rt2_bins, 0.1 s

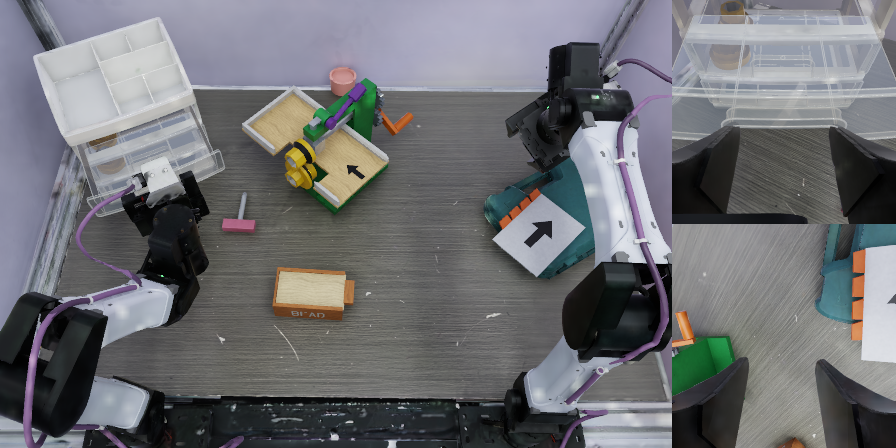R 414 -321 237, 53 -19 -82, -75 -56 -35, 50. L 374 297 159, 90 43 -10, 43 -90 1, 66. Camera -153 4 980, 49 -1 -87, -1 -100 0

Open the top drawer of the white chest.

0 128 128 128 128 128 128 112 128 128 128 128 129 128 0
